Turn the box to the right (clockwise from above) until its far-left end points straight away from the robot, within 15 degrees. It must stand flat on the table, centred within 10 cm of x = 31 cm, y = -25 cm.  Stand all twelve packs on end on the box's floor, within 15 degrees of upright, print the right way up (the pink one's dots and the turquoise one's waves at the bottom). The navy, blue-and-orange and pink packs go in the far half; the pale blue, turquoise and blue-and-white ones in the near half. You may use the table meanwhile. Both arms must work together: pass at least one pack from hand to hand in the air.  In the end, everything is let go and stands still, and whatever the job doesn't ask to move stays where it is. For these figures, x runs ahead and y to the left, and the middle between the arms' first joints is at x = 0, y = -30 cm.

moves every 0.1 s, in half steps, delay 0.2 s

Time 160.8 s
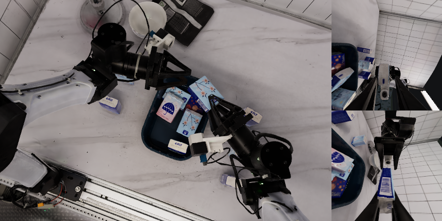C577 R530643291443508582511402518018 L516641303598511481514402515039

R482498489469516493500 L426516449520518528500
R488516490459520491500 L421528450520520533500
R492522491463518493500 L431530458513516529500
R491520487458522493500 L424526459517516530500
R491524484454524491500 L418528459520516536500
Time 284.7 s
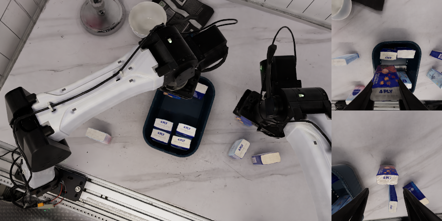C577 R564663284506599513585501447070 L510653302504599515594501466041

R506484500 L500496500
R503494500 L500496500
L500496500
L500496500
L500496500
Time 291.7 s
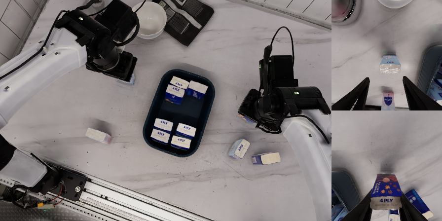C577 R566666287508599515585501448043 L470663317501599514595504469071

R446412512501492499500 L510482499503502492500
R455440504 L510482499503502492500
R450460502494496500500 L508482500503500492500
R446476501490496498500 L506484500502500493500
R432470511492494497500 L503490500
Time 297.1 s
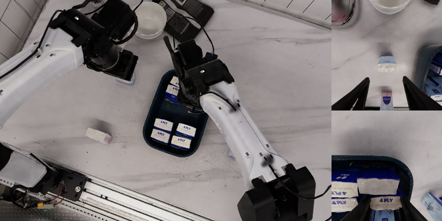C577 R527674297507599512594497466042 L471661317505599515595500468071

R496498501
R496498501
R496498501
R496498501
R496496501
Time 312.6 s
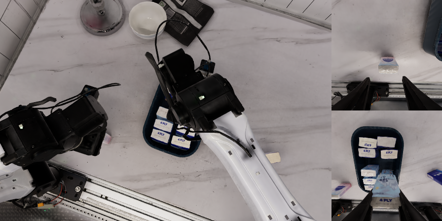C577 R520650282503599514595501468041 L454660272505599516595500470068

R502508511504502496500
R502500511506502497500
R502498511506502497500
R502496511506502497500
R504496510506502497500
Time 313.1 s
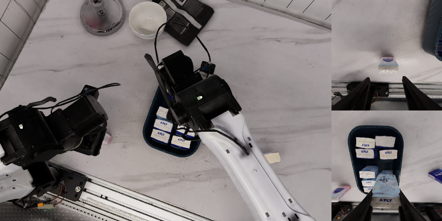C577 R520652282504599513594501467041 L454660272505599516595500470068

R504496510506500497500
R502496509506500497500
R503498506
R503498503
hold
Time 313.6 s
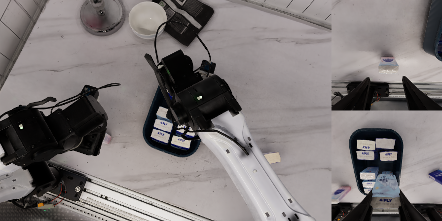C577 R520652283505599515594501466042 L454660272505598517595501470068

hold
hold
hold
hold
R499496499
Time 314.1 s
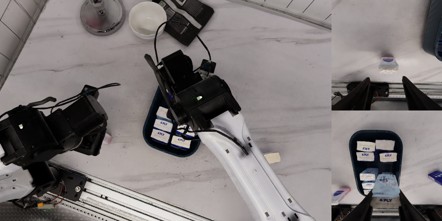C577 R521652283505599516594500466042 L454660272505598517595501470068

hold
R507500502499502501500
R513504505496502504500
R513534505497502506500
R508562503497502506500
R504556502
R495542510504500507500
R491534517508500509500
R492540512505500509500
R494524511504500507500
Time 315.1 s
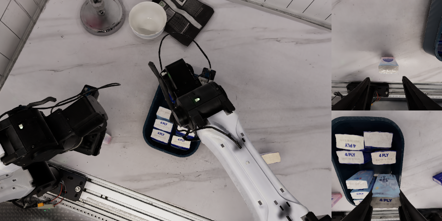C577 R523664282506599513594498465041 L454660272505598517595501470068

R491518514504500507500
R491518511504500507500
R494524505
R496522501
R493518504
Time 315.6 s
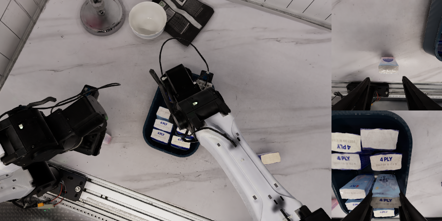C577 R522670283505599514594500465042 L454660272505598517595501470068

R493518504
R494520503
R496524501
R496518501
R496514501
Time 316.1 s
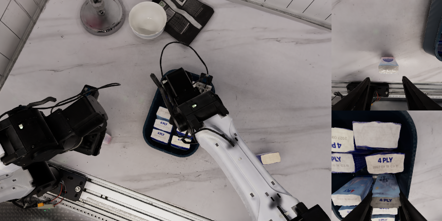C577 R522672283505599515594501465041 L454660272505598517595501470068

R496510501
R497510500
R497510500
R497510500
R499510499
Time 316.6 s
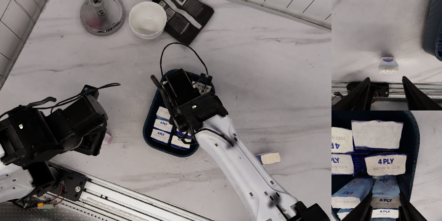C577 R522673283504599516594501465041 L454660272505598517595501470068

R499508499
R499506499
hold
hold
hold
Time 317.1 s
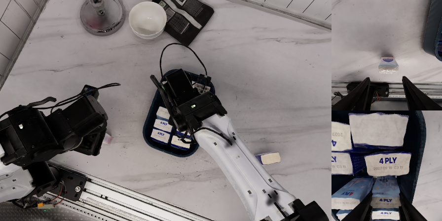C577 R521674283503599514594502466041 L454660272505598517595501470068

R500500500499500499517 L503510500
R500500500499500499517 L507518499497496500500
R500470500500500500511 L507530499
R500436503 L506540500
R498422504 L504542499
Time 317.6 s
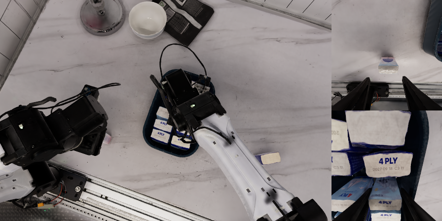C577 R521675283504599513594501465057 L455661272505598517596500470068

R500420500 L504544502
R506428492 L505548506
R532438473499494499500 L504554507
R557444461501488499500 L504554507
R554454464501488499500 L505540506
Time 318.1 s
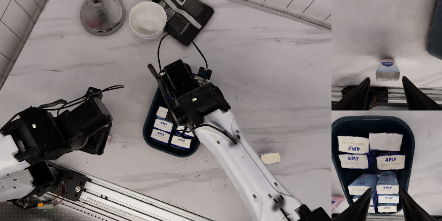C577 R521665284503599514594502466057 L455668272504599516596501471068

R561462463503484500500 L506526503
R562472464504478502500 L504516502
R574482453503474500500 L499516499
R578476458507474502507 L497516497
R575474463510472502507 L496516496
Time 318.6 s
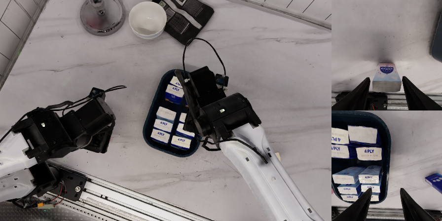C577 R534662275504599511596500472057 L456671274505598517596500471068

R572476463510470502500 L496514496
R572480463510470502500 L499508496
R572482460507468502500 L500504497
R571482462507468502500
R571482462508466500505 L500500497500500500469
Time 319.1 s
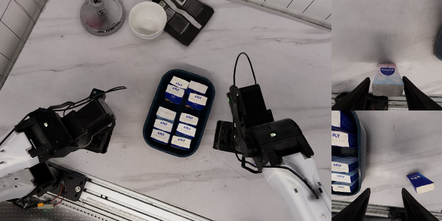C577 R551660266501599513599501484064 L456673273504599516596501471068

R571484459508466500505 L499500499500500500469
R570484457508466500500 L499500499500500500483
R570486457507466502500 L500478500500500500494
R570488457506464500500 L499454499500500500494
R565490456506464500500 L500434500500500500494
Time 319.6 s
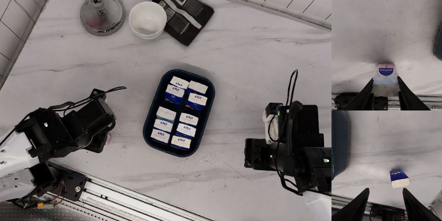C577 R568659258500599515600501496068 L456673273504599516596500471044

R538504470504468499500 L503428503501500499504
R515516484503474500500 L500436500
R496514496504480502500 L514438503
R494504503506488503500 L532434511
R494496505507492502500 L540440514
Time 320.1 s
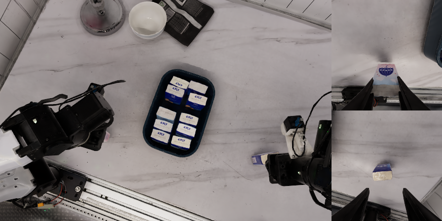C577 R577661252498599514600501509068 L457663274504599516596500471044

R496494504506494500500 L552446518
R496494501504496502500 L556450519
R496494501504496502500 L561448522501500501500
R496494501 L570454528
R497496500 L571460527
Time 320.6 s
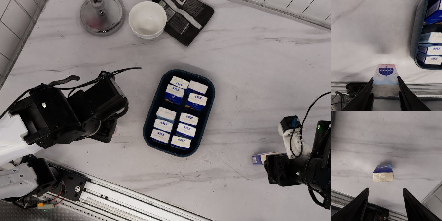C577 R577661253497599515599501512068 L468653279505599515595500470044

R497496500 L570466528501500501500
L572470528
L574472530
L574472530501500501500
L574478530
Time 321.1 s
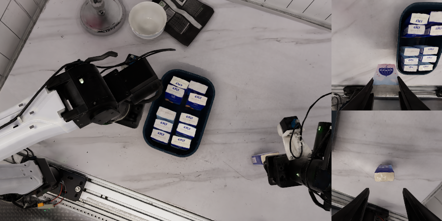C577 R577661253497599516599501513068 L484647286505599515595500469044

L575480528501502501500
L573484526
L566496521
L553504516
L539508510
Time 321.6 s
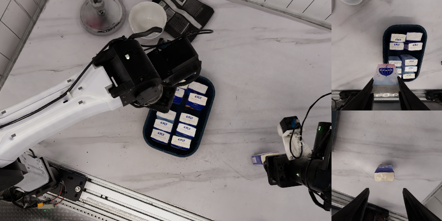C577 R577661253497599516599501513068 L500645294506599515595499468044

L534506507
L530502505
L527502505
L521500502503500500500
L514504501
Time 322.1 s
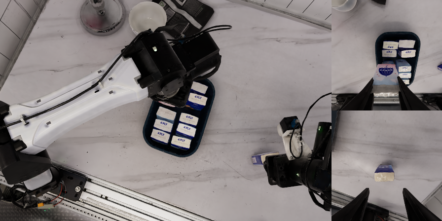C577 R577661253497599516599501513068 L506648296505599515595500468044

L511508498
L509512498
L509518498
L507514496
L509506498
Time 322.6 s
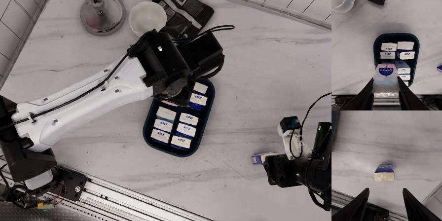C577 R577661253497599516599501513068 L507650297505599514595500468044

L509502498
L507502496
L506502497
hold
hold
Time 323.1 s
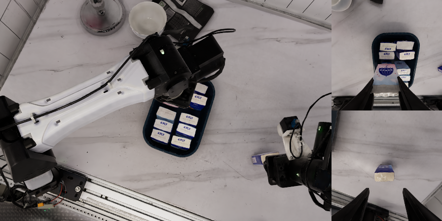C577 R577661253497599516599501513068 L508650296505599515594500467044

L498502504
hold
hold
hold
L501500504497502503500
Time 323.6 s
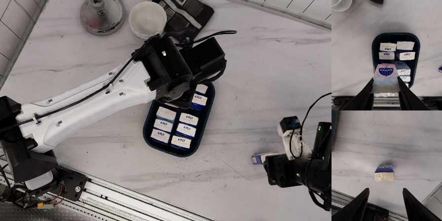C577 R577661253497599516599501513068 L508651296504599516595501468044

L501500507494502503500
L501500510493502504500
L498496510490504504500
L495494507489504502500
L494494508487504504500
L491496502489504502500
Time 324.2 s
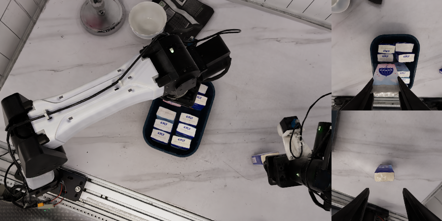C577 R577661253497599516599501513068 L510652298503599514594502467044

L493496498490504501500
L492526494493504501500
L493552495494502500500
L494550497494502500500
L501540501497502494500
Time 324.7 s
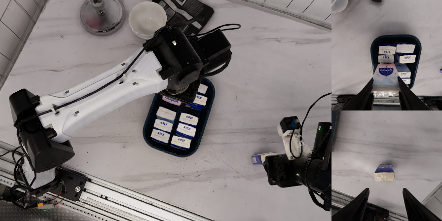C577 R577661253497599516599501513068 L509656298499599510594504466044

L510528507500502489500
L507534505499502490500
L504516504499500490500
L507508505500500489500
L507506505499500490500
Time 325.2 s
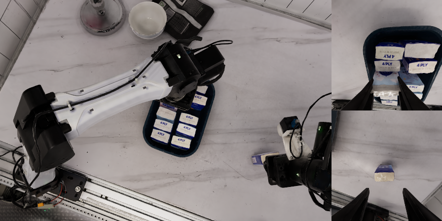C577 R577661253497599516599501513068 L508667297497600509594506466044

L503508500499500493500
L504502502499500493500
L503504500499500493500
L501504499499500493500
L500508497
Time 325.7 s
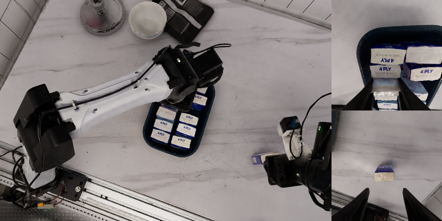C577 R577661253497599516599501513068 L509670298499600510594504466044

L502506496497500494500
L503498497497500494500
L500496497
L500494497
L500494497
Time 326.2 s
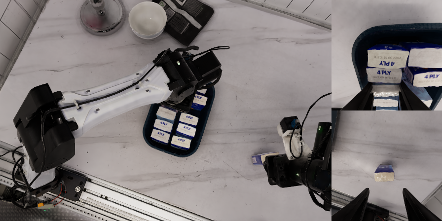C577 R577661253497599516599501513068 L509673298499600510594504466044

L500494497
L500494497
L500494497
L500494497
L500494497
L501494499
L501494499
L500494500
L500496500
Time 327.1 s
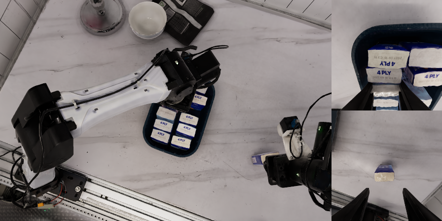C577 R577661253497599516599501513068 L509673298501600509594503466044

L500496500
L499496501
L499496501
hold
hold
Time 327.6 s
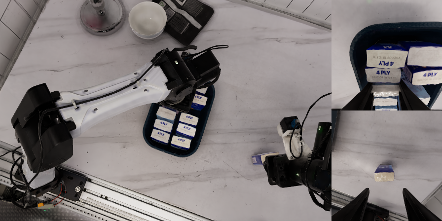C577 R577661253497599516599501513068 L509672297502600508594501466044

L500496503
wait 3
R496508504 L501498501503500500516
R490516509500496500500 L500498503503500500516
R490532509 L500470503503500500511
R487548509 L499440501
R491550505 L500436503
R497550508 L497440500
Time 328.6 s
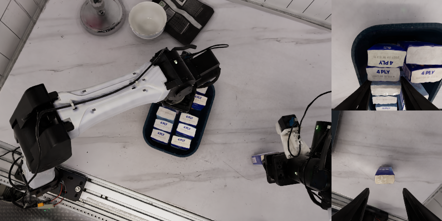C577 R576663254497598518599501514068 L510670297502600508594501466060

R500548511 L490454495
R500552508 L461464493498508507500
R501552507 L435466495500514506500
R500540506 L438476495500512506500
R498526504 L428482496501514504500
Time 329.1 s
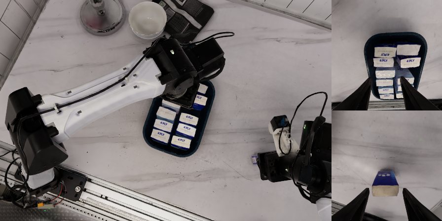C577 R575671256497599517599501514068 L508659298505599510593499463060

R499516501 L427492497503518503500
R497514497 L418502497503522503500
R497514494 L418492502504524499500
R496514493494500500500 L425488504504526496500
R496514493 L429490503504526496500
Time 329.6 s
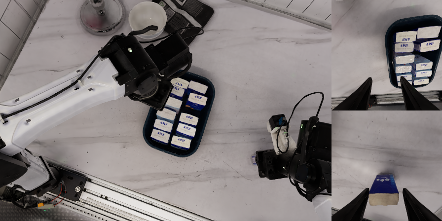C577 R576673257497598519599500514068 L490654297505599511590501456060

R499508496 L429494500503526497500
R500504497 L428496499501528499500
L431496496500528497500
R500500500500500500468 L459500497500522497500
R500500500499500501468 L485506495499516499500
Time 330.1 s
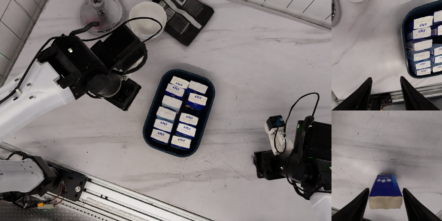C577 R575674256496599516599501514068 L473650297508599514583501445060

R500500500499500501483 L504512496496512501500
R501500499500500500494 L507518496493506501500
R501498499500500500494 L509516495494504500500
R501498499500500500494 L509516495494502500500
R501468499500500500504 L509516498
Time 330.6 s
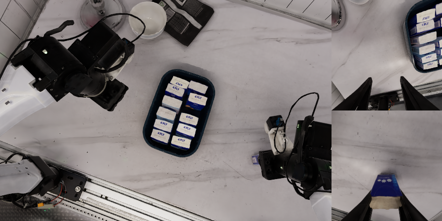C577 R575675256496599516599501514043 L470648297510598515580501440060

R501438499 L506512500
R501432501 L504510502
R500432503 L503506500
R499442496
R480440505500504500500
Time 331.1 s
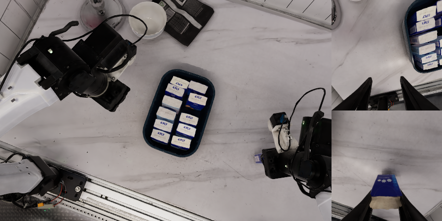C577 R575667257497599517599501514043 L471650297510599513580500440060

R462432521500510500500
R452432531503514500500
R443442533500520500500
R442454532497524500500
R439456534496526501500
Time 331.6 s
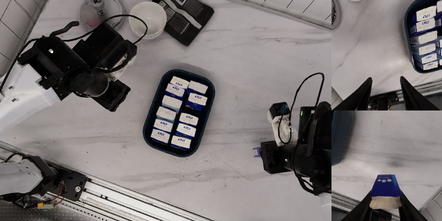C577 R568656262497598518599501512043 L471650297510599513580500440060

R438460539497528500500
R437464541500532500500
R437470541499532499500
R436474543499532499500
R436474546500532500500
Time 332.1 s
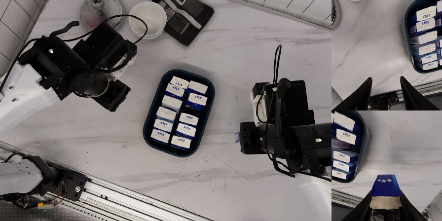C577 R553650271498599517600502500042 L471650297510599513580500440060

R436476546501532499500
R435480544501532499500
R436482546500532497500
R437486544500532497500
R461488528500524497500
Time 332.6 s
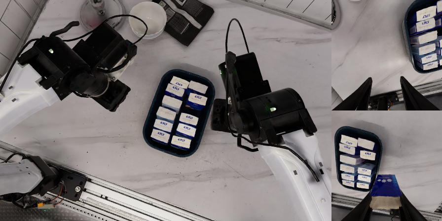C577 R538647281500599517599502485042 L471650297510599513580500440060

R468498521500522497500
R474504519499520496500
R469506526502518496500
R469508523502516496500
R477506516500514497500
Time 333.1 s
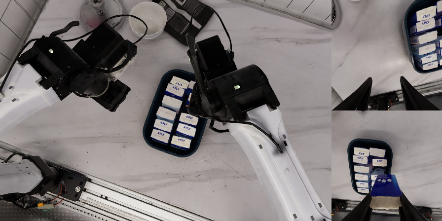C577 R529647288502599516596502473042 L471650297510599513580500440060

R482500516503512497500
R490498512503508497500
R494502508502506496500
R497508506
R500512506
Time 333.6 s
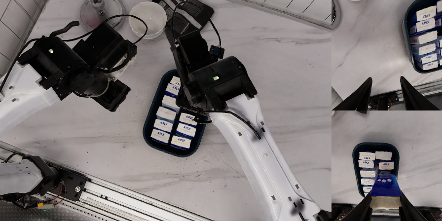C577 R525649290503599515595502468042 L471650297510599513580500440060

R500514506
R498516504
R498512504
R500506506
R500504506
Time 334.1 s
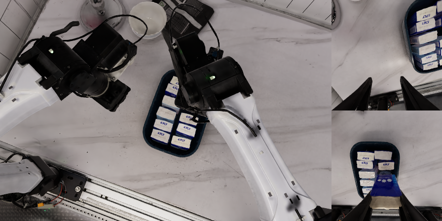C577 R525651290504599514594501467042 L471650297510599513580500440060

R501504504
R501504501
R501504501
hold
hold
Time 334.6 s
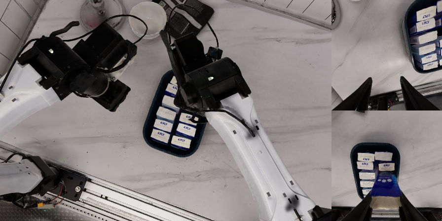C577 R524652290505599515594500467042 L471650297510599513580500440060

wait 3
R504500502497500503500
R507502505496498504500
R510520505494498505500
R508534506495496507500
R507554505495496507500
